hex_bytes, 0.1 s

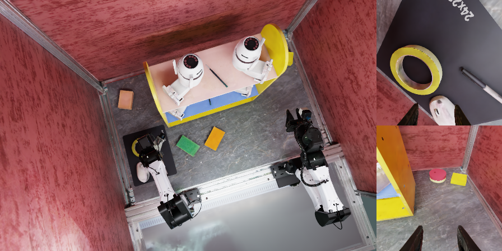R 493 1110 233, -13 35 93, 99 -1 14, 38. L -202 1240 44, -24 97 11, 84 26 -48, 38. Camera 1328, 0 99 15, 100 0 0

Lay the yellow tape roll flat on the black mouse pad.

8008008008008008009418068097A380980880096B
